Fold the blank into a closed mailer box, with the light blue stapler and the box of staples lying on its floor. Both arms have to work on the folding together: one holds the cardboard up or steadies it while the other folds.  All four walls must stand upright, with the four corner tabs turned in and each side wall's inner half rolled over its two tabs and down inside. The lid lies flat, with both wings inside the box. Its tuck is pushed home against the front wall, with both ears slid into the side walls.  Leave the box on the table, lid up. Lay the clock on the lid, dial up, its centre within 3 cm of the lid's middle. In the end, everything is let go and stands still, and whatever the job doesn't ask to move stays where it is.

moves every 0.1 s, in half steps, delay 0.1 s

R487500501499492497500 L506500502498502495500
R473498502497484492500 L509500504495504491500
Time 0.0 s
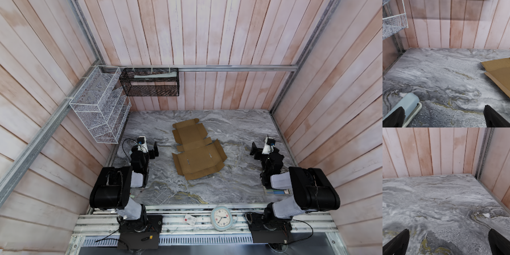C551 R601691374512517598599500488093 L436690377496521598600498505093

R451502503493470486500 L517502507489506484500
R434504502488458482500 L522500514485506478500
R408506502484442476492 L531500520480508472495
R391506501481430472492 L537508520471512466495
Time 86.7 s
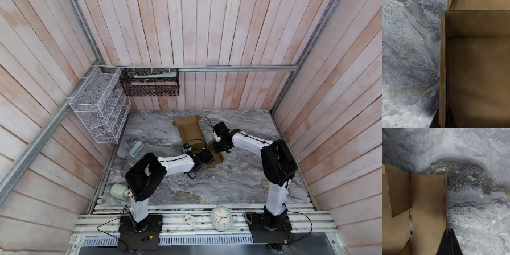C551 R541711377488594532595501532001 L495712355482585550594501533006

hold
R498486499
R496472498500504500500
R487456494
R478444491
R463444484499506502500
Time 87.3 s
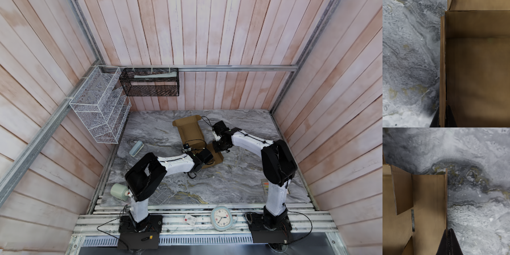C551 R540707377491594532595498533001 L495712355482585550594501533006

R450448481498506504500
R442458477499506506500
R438472478498506510500
R451486481498504510500 L504500500
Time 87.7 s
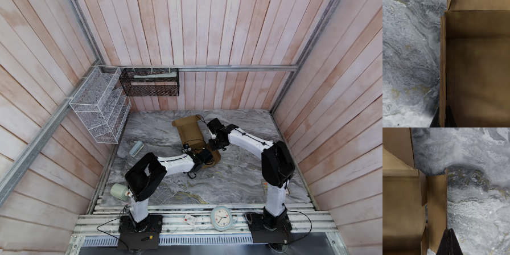C551 R534700375493594534594495532001 L494712355480584550594502533006

R462494488497502512500 L506502501
R477502492496502509500 L506502501
R485504496496502509500 L506502501
R486506496496502509500 L506502501
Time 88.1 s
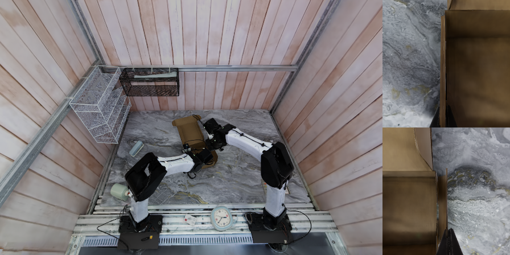C551 R531698374492594534595496532001 L494712355480584550594502533006

R486506496496502509500 L504502500
R486506496496502509500 L504500500
R486506496497502507500 L504502500
R486506496497502507500 L504502500
R486506496497502507500 L504500500
R486506496497502507500 L504500500
R488506497497502507500 L504500500
R490506498497502507500
R490506498497502507500
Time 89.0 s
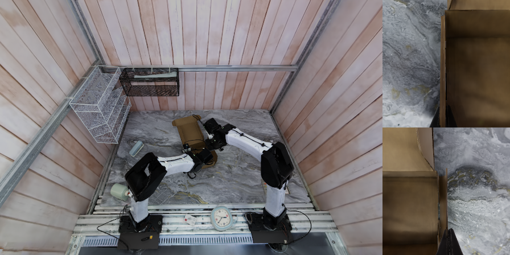C551 R530698374491594534595497532001 L495712355480584550594502533006

R490506498498502506500
R492508499498502506500
R492508499
R492508499
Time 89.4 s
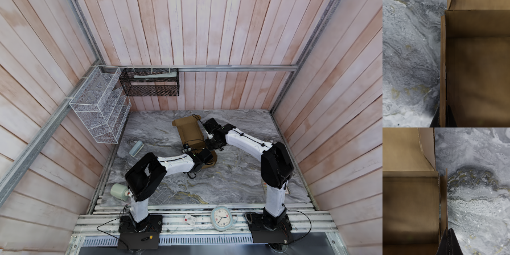C551 R530698374490594533595498533001 L495712355481585550594502533006

R492508499
R492508499
R492508499
R488502497
R486498496
R486498496
R492498499
L496498500
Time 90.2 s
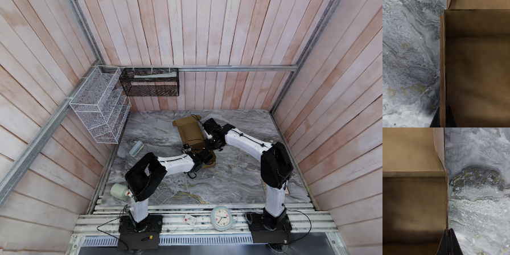C551 R528698373488594532594501533001 L496713355482585549594500533006

L496498500
L496498500
L496498500
L496498500
L496498500
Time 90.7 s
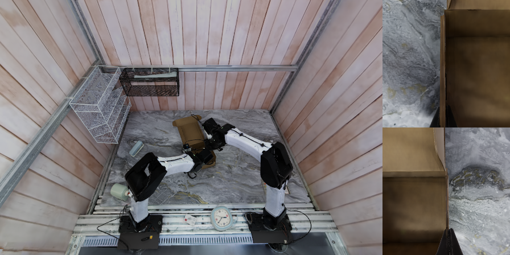C551 R528698373488594532595501533001 L496713355482585549594500533006

L496500500
L496500500
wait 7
R499500502500500500515
R499500502500500500515
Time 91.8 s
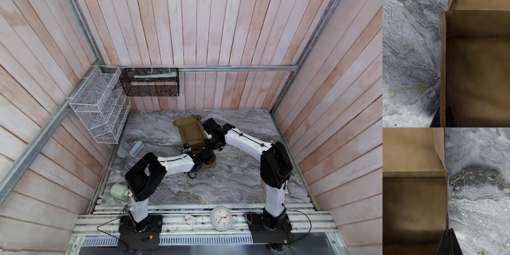C551 R528698373488594532595501531004 L495712355482585550594501533006

R499500502500498500512
R503496497501494498500
R503492497501494498500
R503494497501494498500
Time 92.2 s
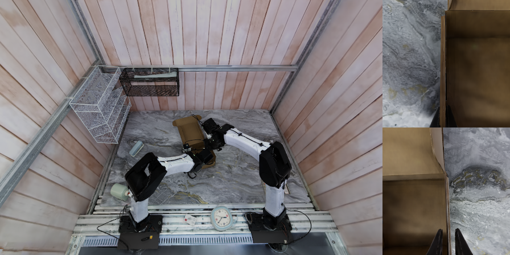C551 R527699373488594532596502529015 L495712355482585550594501533006

R507480494501494498500
R509466493
R511446494
R511426496
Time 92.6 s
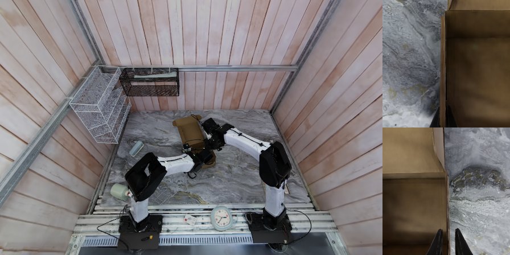C551 R527697373489594532595501531015 L495712355482585550594501533006

R516428498502496501500
R524440495
R540462498498496499505
R552474505500496500505
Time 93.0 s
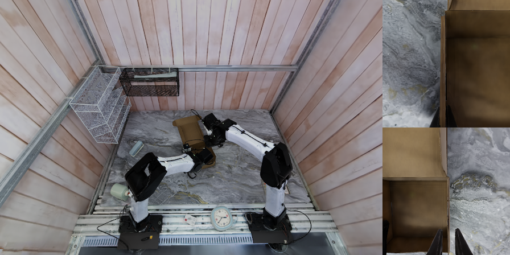C551 R527690374487594532594501534017 L495712355482585550594501533006

R554488512500500500508
R550498511502500501505
R532526501500500500508
R520548498500498500506
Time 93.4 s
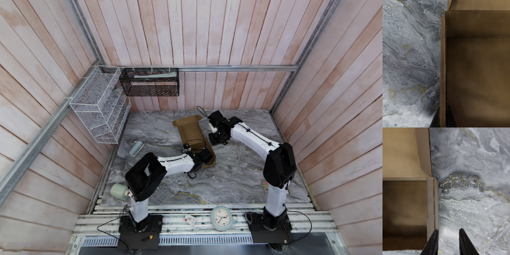C551 R534691376488594532595501533027 L495712355482585550594501533006

R514554497499500502512
R510552502503502503509
R500536504503504503512
R492526503504506502508
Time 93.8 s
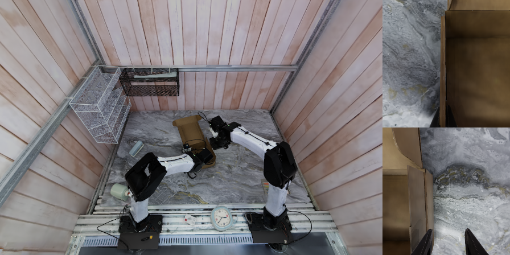C551 R536699375489595531594500533041 L495712355482585550594501533006

R472516499504506502507
R463520491502506501500
R451534481
R450542479
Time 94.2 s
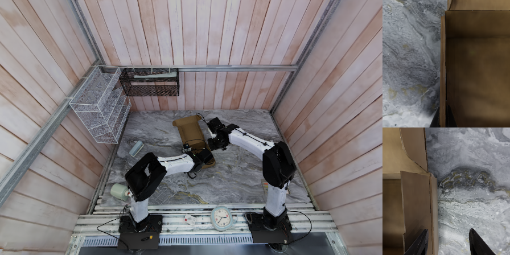C551 R530701374487594533595501532048 L495712355482585550594501533006

R467546486498502499500
R483546493
R503554499
R512566498497502497500
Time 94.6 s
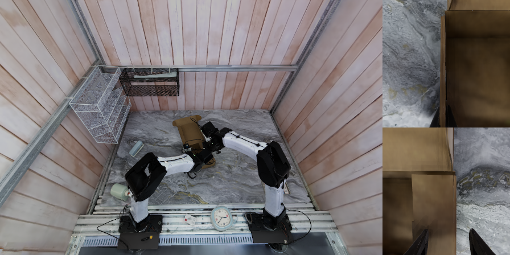C551 R525705373486593533594502533048 L495712355482585550594501533006

R514560497
R514550497
R512530498
R510518498
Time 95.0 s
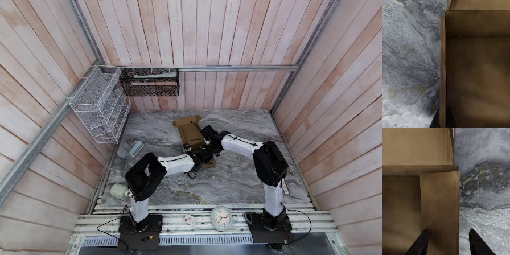C551 R525710373487594533594502533048 L495712355482585550594501533006

R511518496
R513518495
R513518495
R513518495
R511518494
R511518494
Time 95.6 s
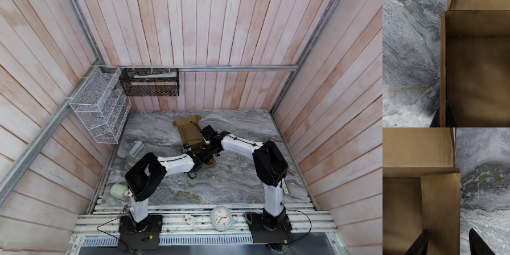C551 R525711373486593533594502533048 L495712355482585550594501533006

R509514495
R508510497
R504506500
R504502500
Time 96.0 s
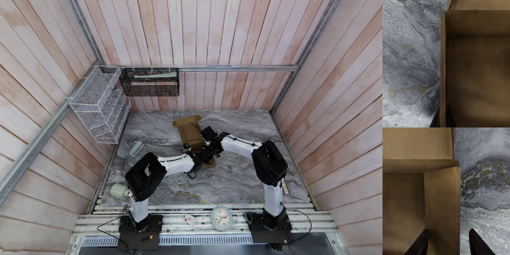C551 R526712372487594532594502533048 L495712355482585550594501533006

hold
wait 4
R504498502
R504500502
R506500502502502501486
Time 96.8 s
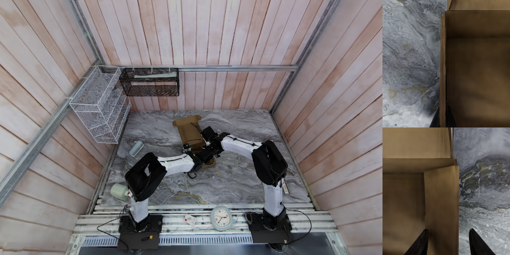C551 R526713372488594532594501533048 L495712355482585550594501533006

R506500502502502501486
R504498502502502501474
R498492506502500501482
R496492505504500502487
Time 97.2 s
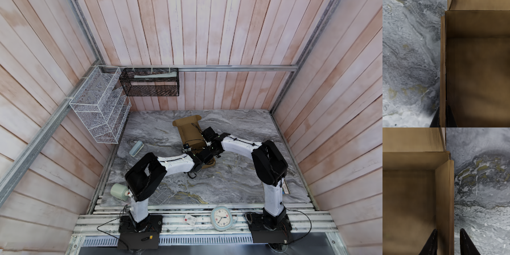C551 R528714372489594531595501533017 L495712355482585550594501533006

R496492505
R496492505
R496492505
R496492505
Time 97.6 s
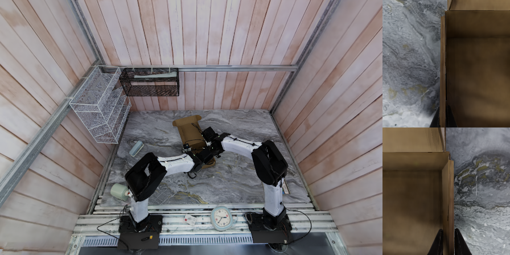C551 R528714372489594531595500533014 L495712355482585550594501533006

R496492505
R497492503501500503493
R497492503501500503493
R497494501
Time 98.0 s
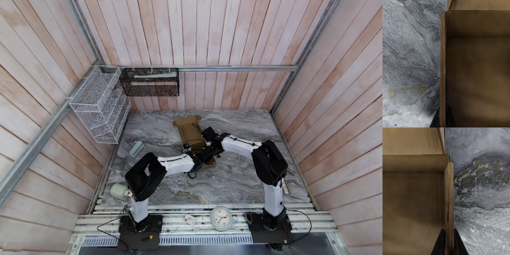C551 R528714372489594532595500532006 L495712355482585550594501533006

R496494500
R496494500
R496494500
R496494500
R496494500
R496494500
R496494500
R497494501
R497494501
R497494501
R497494501
R497494501
R499494502
R499496502
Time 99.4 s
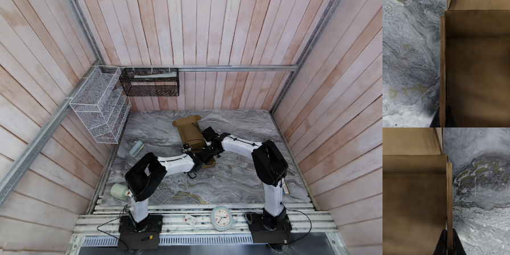C551 R528713372489594532595500533006 L495712355482585550594501533006

hold
hold
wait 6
R497500501500500500511 L500500500500500500512
R499500502500500500511 L500500500500500500512
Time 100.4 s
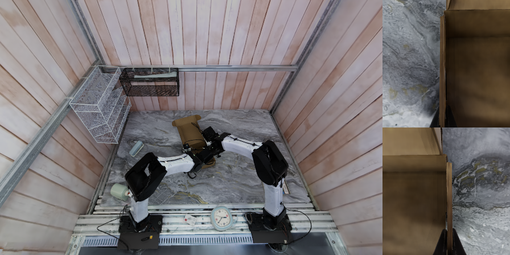C551 R527713372488594532594501533009 L495712355482585550594501533010

R499500502501500498507 L500500500500500500507
R503504499
R505506498
R505506498
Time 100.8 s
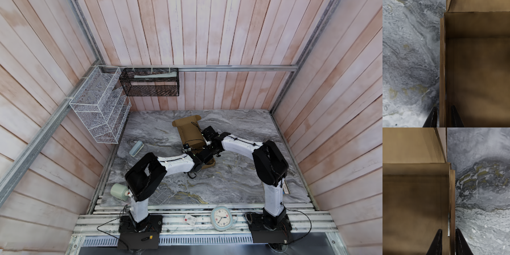C551 R527712373487594532594502533016 L495712355482585550594501533017

R506500496499502497506 L500494500500500500506
R506492496499502497506 L500486500500500500506
R507470494 L500464500
R507448494 L500442500500502500500
R507432494499498497500 L500424500
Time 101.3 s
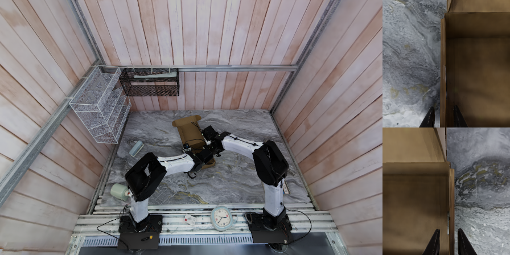C551 R527709373487594532594502533021 L495711355481585549594502533023

R508430492 L496414498500504500500
R515448476496494494500 L484424491498510504500
R521468461492490492500 L471440486497514507500
R525484447492486492500 L456452481493520510500
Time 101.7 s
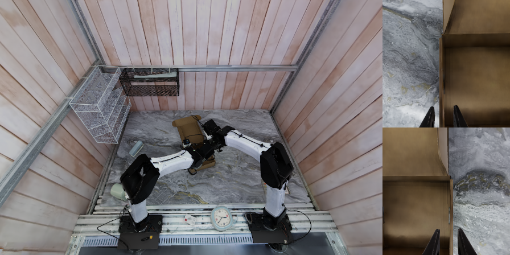C551 R527698373485593535594503534021 L495700355482584551595501531023

R523490440492484492500 L444460484493524510500
R513506429491482492505 L428474495493530512505
R495514421491480492505 L422484504492534514505
R474524398491474492505 L410492518490544518506
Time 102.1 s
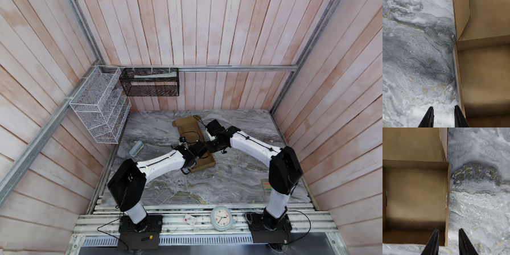C551 R529694366484593534592501540026 L485696354482585550597508521027

R466528377489470491500 L400494529492552518500
R460528354489464491506 L382494541494558519507
R456526344491462492505 L377490547496564520505
R455528337489460491509 L374492555497568518509
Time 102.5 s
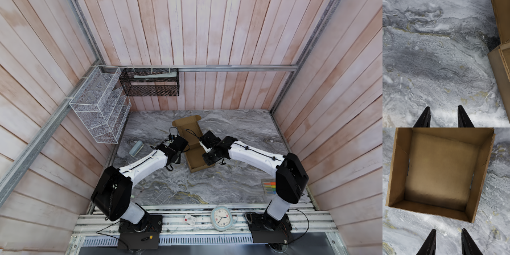C551 R521695345481594527582500557032 L463697358481586547598520502035

R457530338490462489507 L376496560497572518507
R458534340488464488510 L378496561498570519510
R462540340488464486506 L383490561501568518507
R465538343489464484509 L395490557502562516510
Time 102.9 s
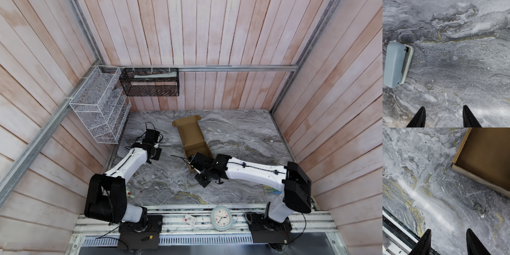C551 R510697319477595519566501576044 L438697365483587545594528480047

R467534349491466485506 L402490556503556514506
R473534364491470485509 L421484557506548511508
R473536380492472483506 L430480552509542510505
R477534401493478486508 L447480547508534506506
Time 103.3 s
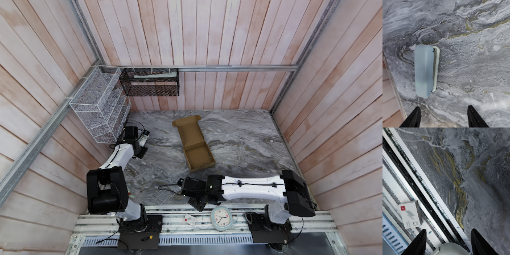C551 R503699296476596512548501588055 L420699370485589544586533462058

R479530413495480487505 L457480540509528504500
R488528432495486487506 L472478534510518502500
R491528444497488488500 L484478526511512500500
R500526465497492488500 L495480522512508498500
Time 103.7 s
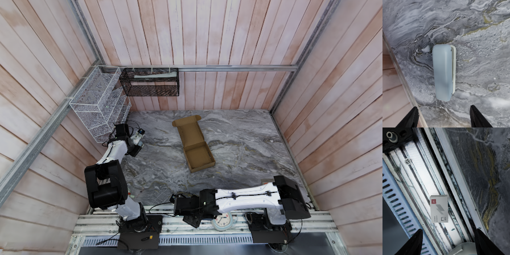C551 R497699284475597508538502592063 L413698372485588544582536456061

R507524479498496490500 L500482520510506498500
R509522489498498490500 L500482520510506498500
R510522491498500490500 L502482520511506496500
R510522491498500490500 L502482520511504496500
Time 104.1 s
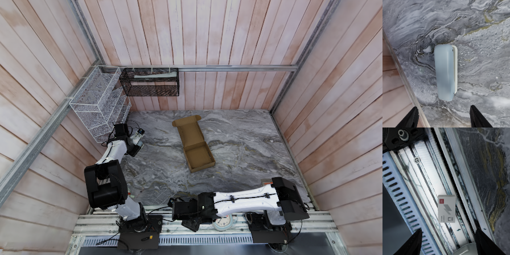C551 R497699283475597508537502593063 L413698372485588545582536455061

R510524491498500490500 L503484519511504496500
R510522491498500490500 L501486518510504498500
R510522491498500490500 L501490513507502499500
R510522491498500490500 L501492509
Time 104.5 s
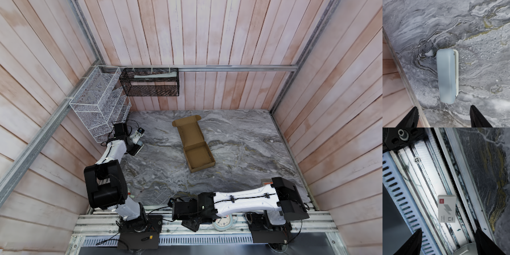C551 R497700283476597507537502593063 L413697374488587548581536455061

R509518493499498491500 L499494506
R506510496
R503502499
R500500500
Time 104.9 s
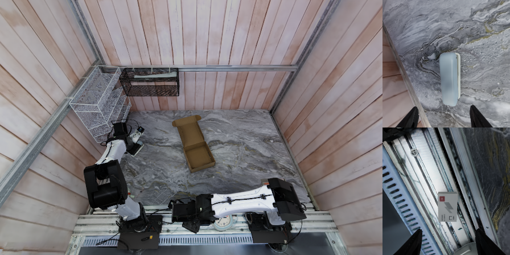C551 R498702282480598507537501593063 L414696375488586549581537455061

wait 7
R497514501 L499516502
R493528501 L498530504500498500500
R488554502 L500554511
R490574502 L502574510
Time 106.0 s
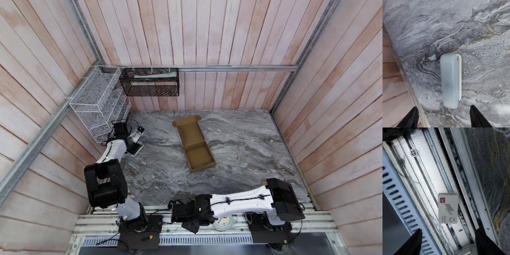C551 R497705282480598507537501593063 L413698377488586550581538456061

R497580501 L502582516
R499572502 L501576524
R497546503 L499556528
R495528502499500506500 L498544525
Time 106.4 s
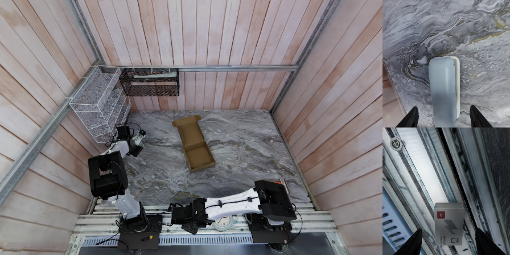C551 R497716282482598507537500593063 L412710379488587548582536455061

R497516503 L498526514
R501512503 L501516507
R506512502 L504508502
R509512504 L505508498
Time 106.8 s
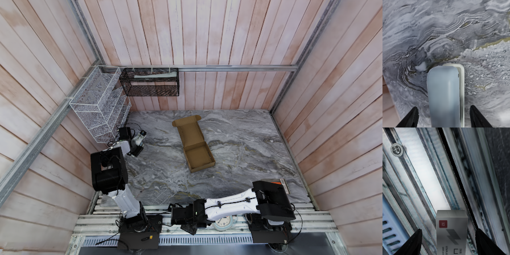C551 R496716282479598507537501593063 L412712382488586550582537456061

R510512502 L505510493
R510510502 L505510493
R504504502 L506512492
L506510492
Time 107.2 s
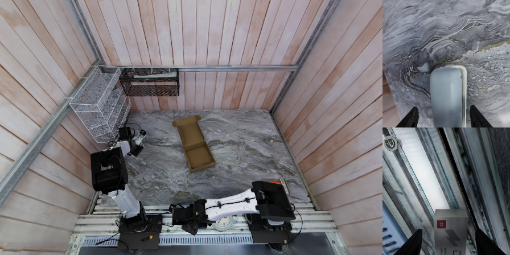C551 R497718282480598507536501593063 L412712382487586550582538457061

L505508493
L502504496
hold
hold
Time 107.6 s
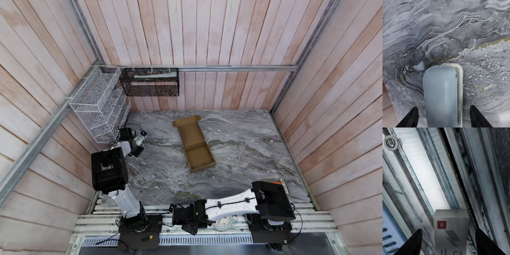C551 R497718281480598507536501593063 L412713381487586549582537456061

R502498501500500500460 L500500500500500500460
R502498501500500500460 L500500500500500500460
R500498500500500500479 L500500500500500500474
R500498500500500500491 L502500501498502499485
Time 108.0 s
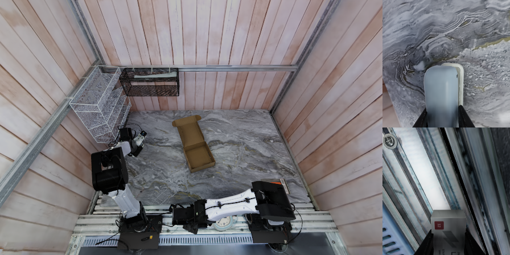C551 R497718281480598506536501593033 L412713381487586549582537457033

R499498502500500500491 L502500501498502499485
R499498502500500500490 L500500500498502499485
R499482502 L503494499500500500490
R500468500 L505488498
R502448505500502500490 L509478495
R498428510501506503490 L514468493500498500490
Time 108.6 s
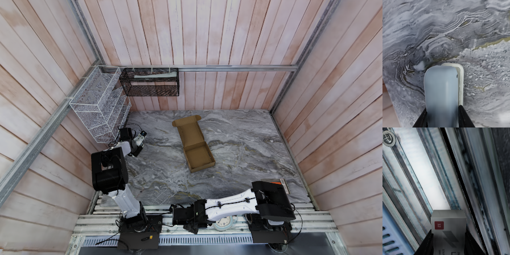C551 R499718281483598506536500593033 L412713381487586549582537457033

R498414525501510507490 L518462488
R500408541501516507490 L519454486500496500490
R509412560500520504490 L514450488504492500490
R512416568501522503490 L511450490506488501490
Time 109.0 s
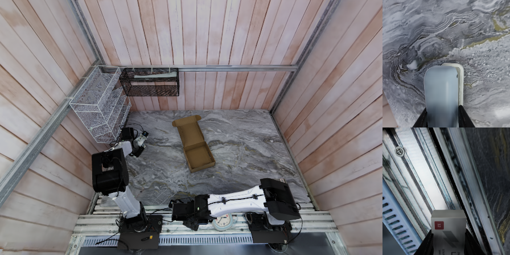C551 R498707286481598507540501592033 L416712379488588546583535456033

R518434575500522500490 L510452487509484499490
R519448578500520500490 L513460480507480499490
R523468595500522500490 L516464468508476497490
R525480609499524502490 L518466462508472497490
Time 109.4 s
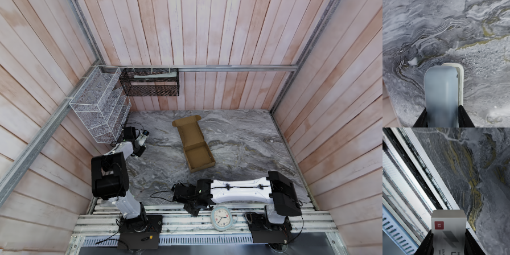C551 R501701299484598509552500586033 L419708376486588546586534462033

R527482629501528503490 L523464456509466495490
R527482644500530504490 L527460453511460494490
R526482653502532505490 L532458446511454494490
R526488657501534503490 L533458438512450492490
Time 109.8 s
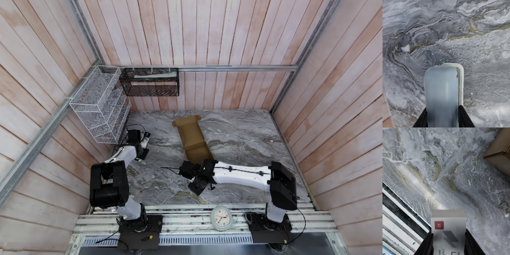C551 R507699322484598513567501574033 L425706369482587545591532475033

R527498651500534500490 L535460434512450492490
R529500645499532497490 L531464433509448493490
R527498629498530499490 L528466436509450493490
R524496617498528499490 L526468439507452494490
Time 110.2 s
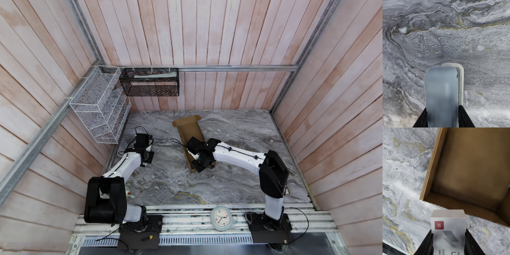C551 R512700348487598516581501558033 L434701360478587544596528493033

R519498597500522500490 L521470441507456494490
R515502582500520500490 L518472442506458496490
R513514562500514500490 L514474447508462497490
R508524551500512500490 L511474450507464499490
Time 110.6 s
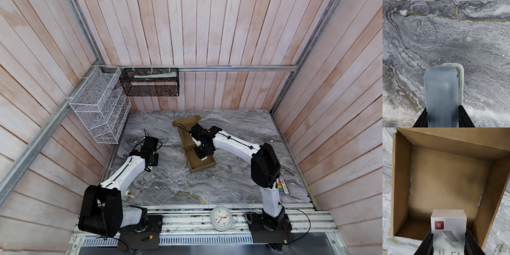C551 R515700363489598518588501548033 L441698352475587542597523509033

R504542537500508500490 L506478455507468499490
R497554532 L504478460504472500490
R492562523 L500480465506476502490
R496574514 L499480471506478502490
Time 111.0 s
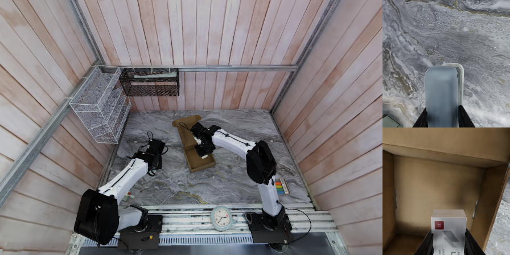C551 R516707366490598518589501546033 L445698346473588539596521518033

R499570508 L496478479506482502490
R496560509 L494478482505486504490
R494536513 L491478490505490504490
R494518515 L493476497507494505490
